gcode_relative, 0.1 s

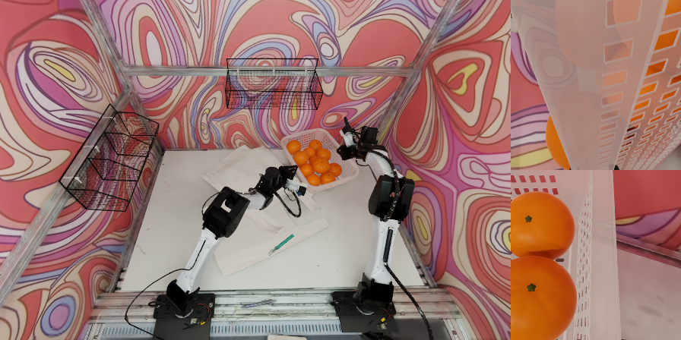R 634 -362 106, 70 23 -67, 32 -95 1, 19. L 521 -123 105, 68 -72 -10, -3 11 -99, 16. Camera -119 65 881, 63 -1 -77, -1 -100 0

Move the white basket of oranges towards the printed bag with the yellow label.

T1 G91 G1 X0.2 Y-1.0 Z0.4 A0.0 B0.0 C0.0 S6.2
T2 G91 G1 X0.2 Y0.1 Z-0.7 A0.0 B0.2 C-0.3 S0.0
